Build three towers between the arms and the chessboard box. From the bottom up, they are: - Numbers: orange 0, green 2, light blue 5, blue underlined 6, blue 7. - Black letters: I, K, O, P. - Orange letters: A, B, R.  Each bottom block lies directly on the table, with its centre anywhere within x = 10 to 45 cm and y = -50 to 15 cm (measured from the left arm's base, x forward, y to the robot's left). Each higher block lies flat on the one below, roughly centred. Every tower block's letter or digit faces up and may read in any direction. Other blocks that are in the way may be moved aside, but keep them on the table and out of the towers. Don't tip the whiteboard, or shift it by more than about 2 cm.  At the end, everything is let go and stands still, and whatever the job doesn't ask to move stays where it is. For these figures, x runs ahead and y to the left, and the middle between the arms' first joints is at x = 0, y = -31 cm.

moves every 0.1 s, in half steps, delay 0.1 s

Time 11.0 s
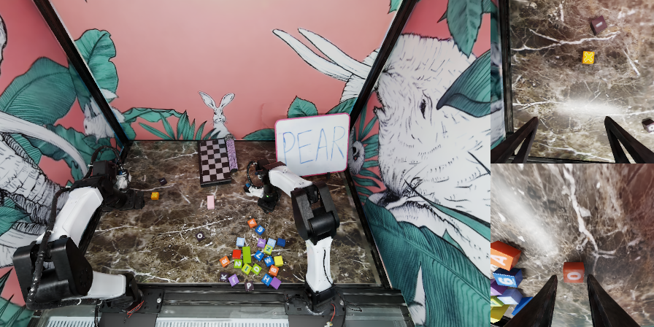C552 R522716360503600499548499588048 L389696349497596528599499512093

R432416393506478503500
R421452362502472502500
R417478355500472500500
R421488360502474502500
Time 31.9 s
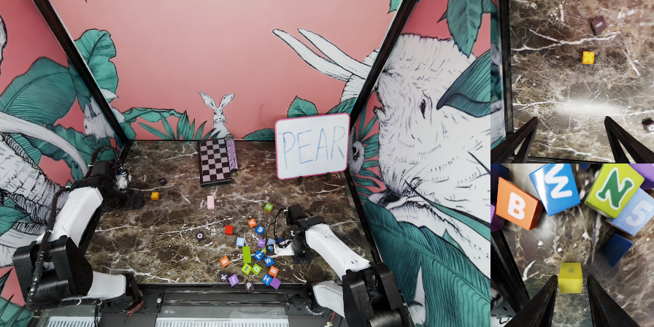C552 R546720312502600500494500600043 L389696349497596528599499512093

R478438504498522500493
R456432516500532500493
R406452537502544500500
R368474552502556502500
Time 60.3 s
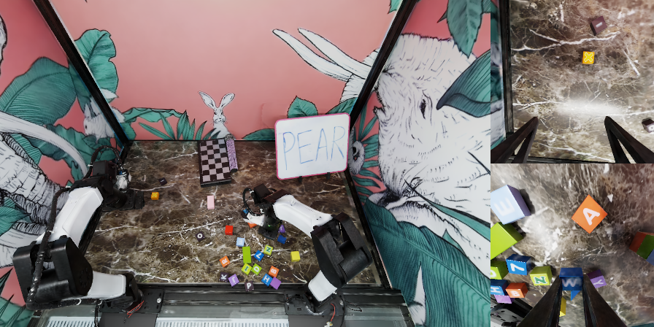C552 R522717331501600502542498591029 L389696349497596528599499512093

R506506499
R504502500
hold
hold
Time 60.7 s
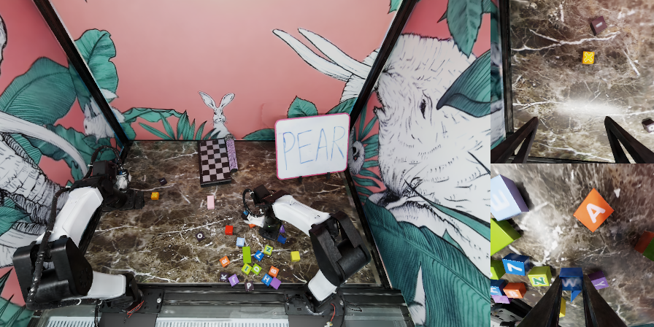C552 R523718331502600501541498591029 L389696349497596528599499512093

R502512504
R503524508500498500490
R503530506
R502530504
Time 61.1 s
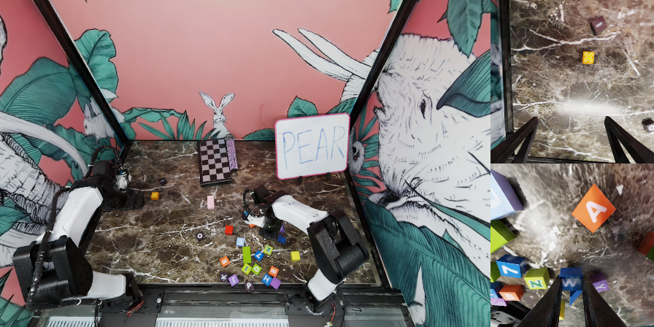C552 R524721331503600500541499591029 L389696349497596528599499512093

R498520502500500502490
R498512502
R498506502500500502516
R498506502500500502516
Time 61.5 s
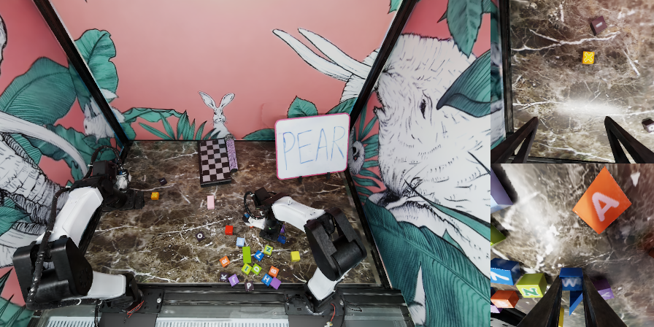C552 R524723331503600500540499592032 L389696349497596528599499512093

R495498506502500502512
R491486511506500505500
R494464501502496502500
R499444492498494500500
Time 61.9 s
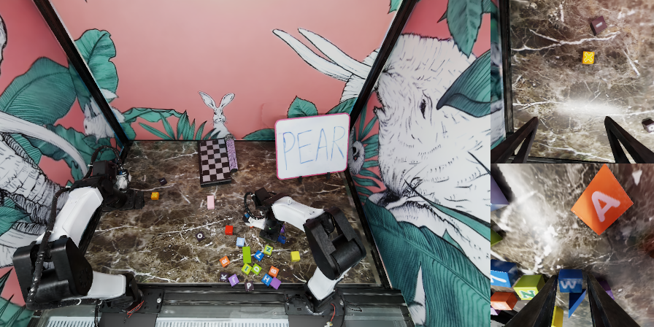C552 R524724331504600499540499592043 L389696349497596528599499512093

R491418489502476502500
R485400489506458505500
R479420470504428504500
R475448449500404502500
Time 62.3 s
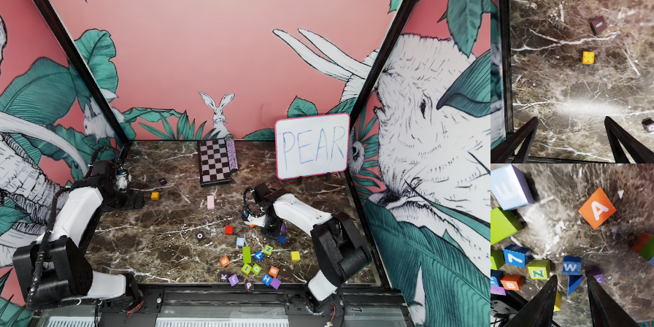C552 R522713331502600502525498597043 L389696349497596528599499512093

R474474433498386498500
R474484433498380498500
R478488434500378500500
R478486438500380502500
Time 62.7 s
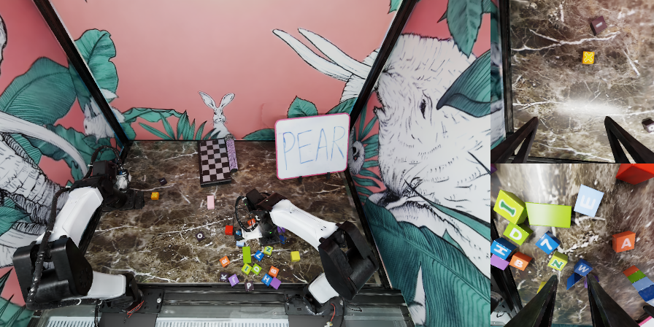C552 R517711321502600502469499595043 L389696349497596528599499512093

R477488444502394502500
R477488452502406502500
R481500464502434502500
R484512478502454502500
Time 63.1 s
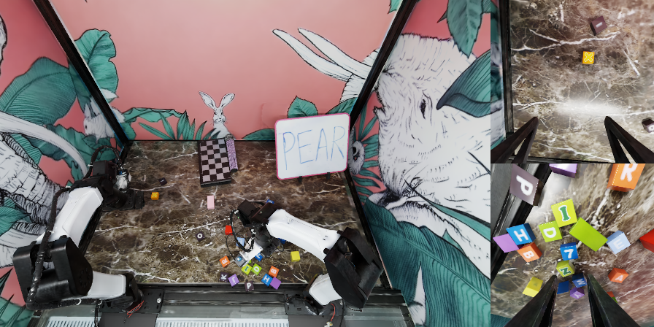C552 R513711314500600502428499569043 L389696349497596528599499512093

R493516487500478502500
R497516492500492500500
R499510494
R499506494
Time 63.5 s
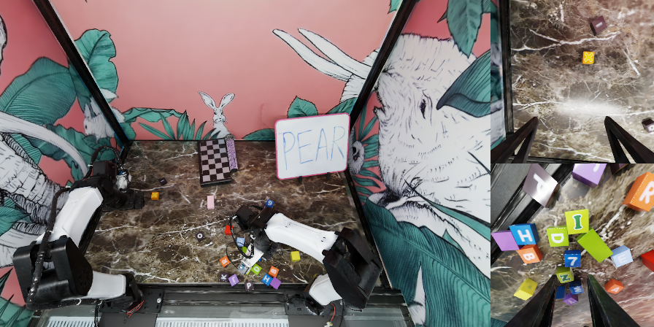C552 R513714313500600502422499563043 L389696349497596528599499512093

R497502494
R497500494
R499500494
R500500496
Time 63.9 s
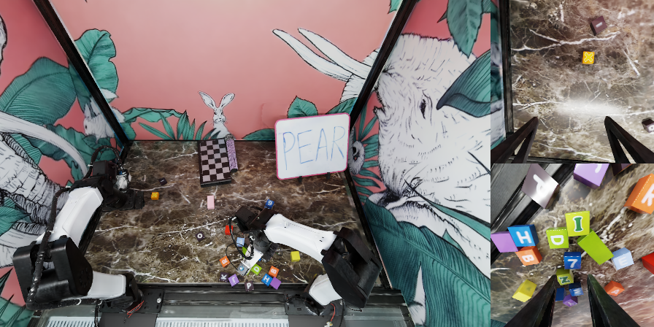C552 R513714313500600502422499562043 L389696349497596528599499512093

hold
hold
R496512500500500502500
R492526503502500502500
R492538503
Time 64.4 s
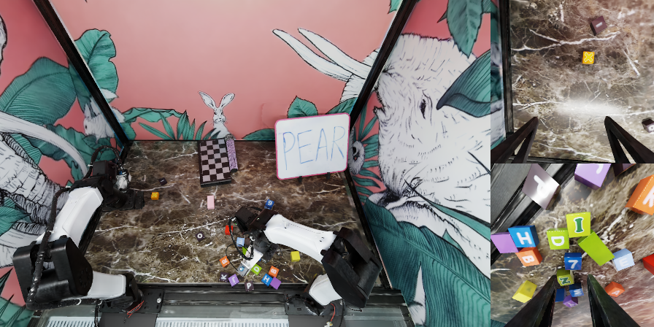C552 R513716312500600502422499562043 L389696349497596528599499512093

R491542505
R493536505502502504500
R493528505502502504500
R496520504500502502500
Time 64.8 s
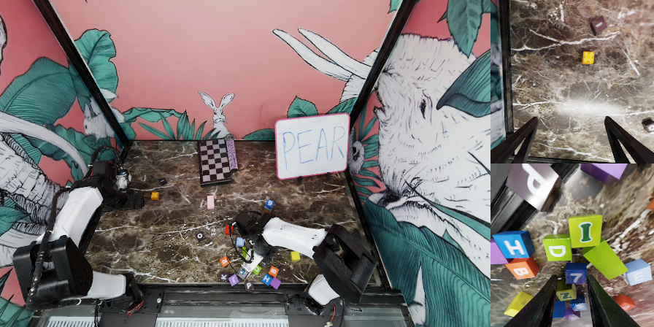C552 R513722312501600502422500562043 L389696349497596528599499512093

R498514502
R498506502500500502477
R498502502500500502477
R493494505502500504487
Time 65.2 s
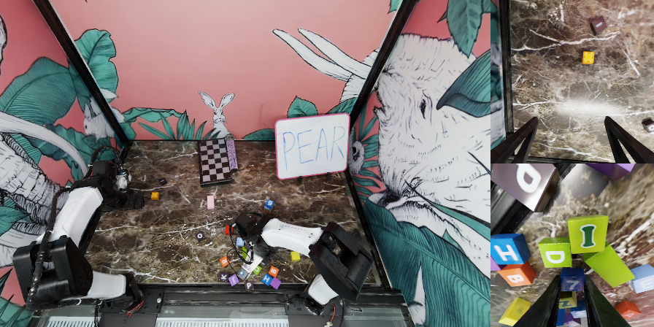C552 R513723311501600501422500562029 L389696349497596528599499512093

R489488509504500504492
R498468504500504502492
R508448499498506498492
R517422512496524498490
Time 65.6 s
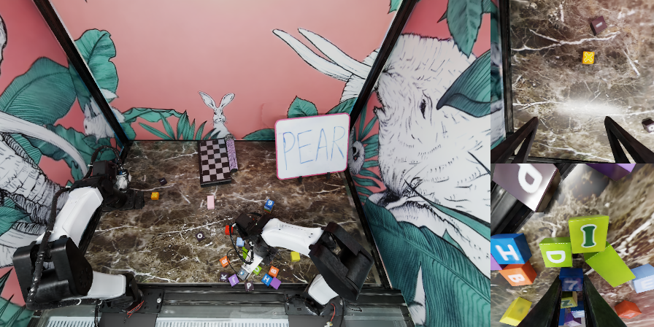C552 R514722311502600500422502563029 L389696349497596528599499512093

R524406522496540496490
R528394565496574496490
R531390597495600493490
R532410626496618496490
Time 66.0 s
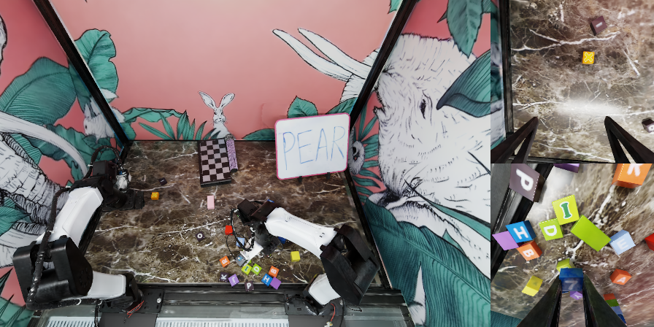C552 R515709319502600501439501579029 L389696349497596528599499512093

R534438632496624498490
R538470622496626498490
R536484622496626498490
R529486617500612500490
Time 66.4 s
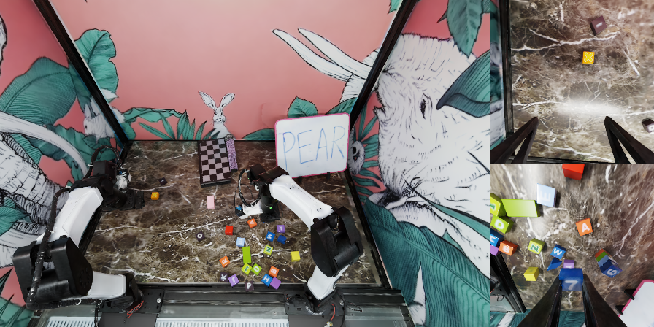C552 R521700345503600500505500600029 L389696349497596528599499512093

R523484613504598502490
R514488588506568505490
R508494567507546507490
R503510528502524502490
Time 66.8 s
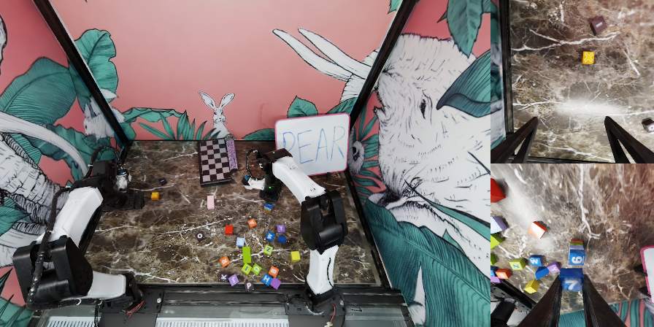C552 R523700360503600501543498590029 L389696349497596528599499512093

R500522504498510502490
R498516500
R498512502
R497502508
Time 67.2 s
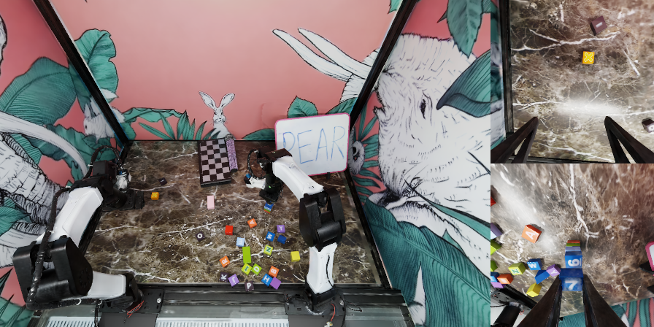C552 R524703360504600499547499588029 L389696349497596528599499512093

R497500510
R497500510
R497500508
R497500506
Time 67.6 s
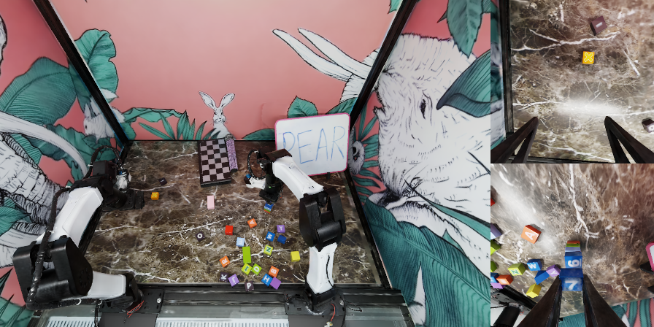C552 R524703360503600500547499588029 L389696349497596528599499512093

R498500504
hold
hold
hold
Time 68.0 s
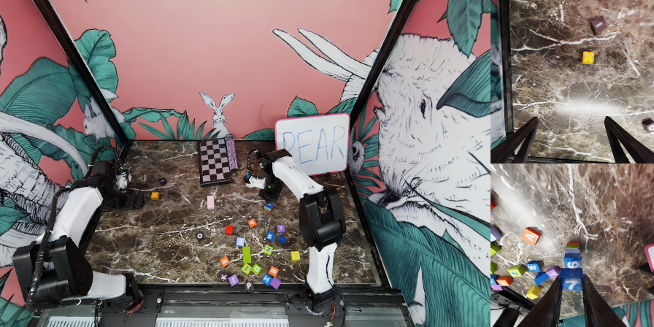C552 R523703361502600500547499588029 L389696349497596528599499512093

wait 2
R503510506
R507522513502496500490
R507530509
R506536503
R502528498498496498490
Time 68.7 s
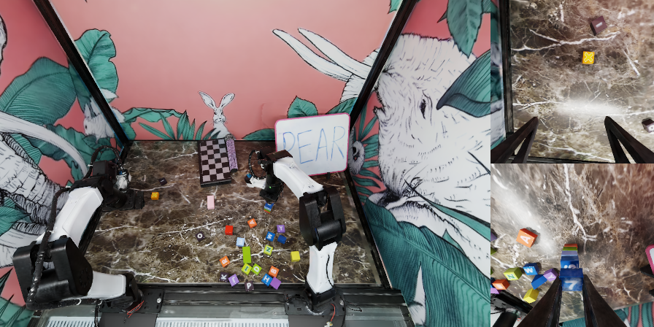C552 R524706361502600500548499588029 L389696349497596528599499512093

R500520500
R500512500498496498516
R500508498498496498516
R500494500502496500512
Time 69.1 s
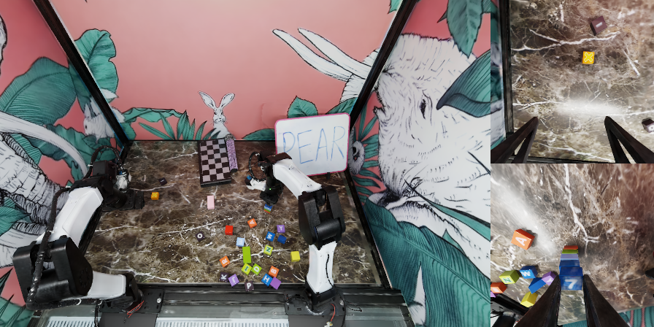C552 R524708361502600500548499588043 L389696349497596528599499512093

R498480504506496501500
R498456496504500500500
R499434488502504500500
R496406478506522503500
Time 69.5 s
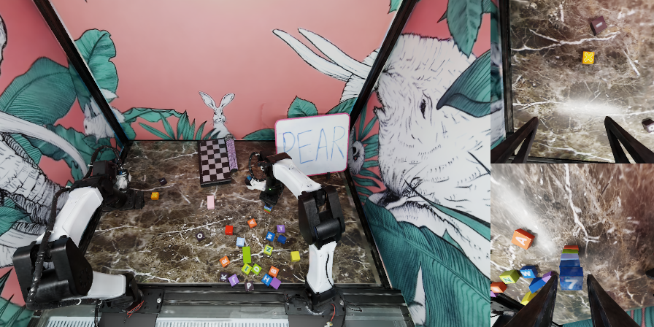C552 R524707361502600499548500588043 L389696349497596528599499512093

R493388469512540505500
R495412427512566505500
R494440391507586507500
R500476355500602504500
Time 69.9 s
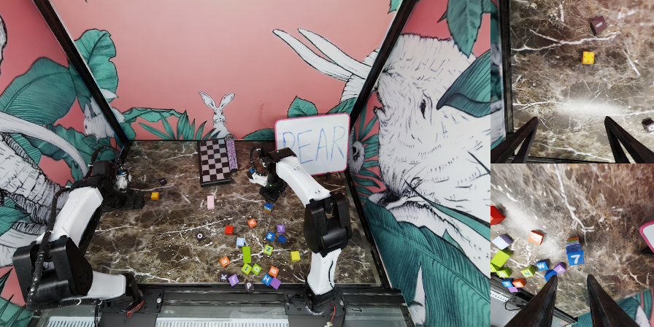C552 R524695353501600503569497572043 L389696349497596528599499512093

R502492352498614504500
R499496359500622504500
R499494365503626506500
R492516375505628509500
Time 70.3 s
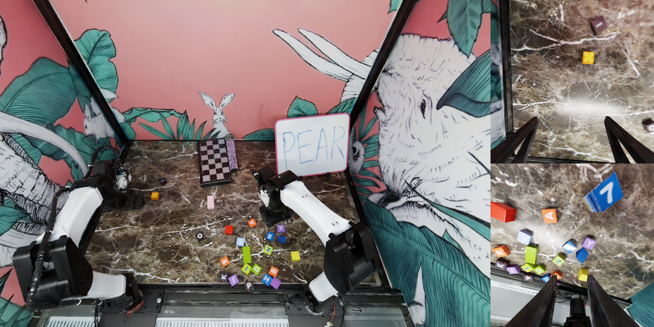C552 R524696327502600499596499528043 L389696349497596528599499512093

R489540380505630511500
R490562391503622508500
R493570401501616506500
R494562433504586504500
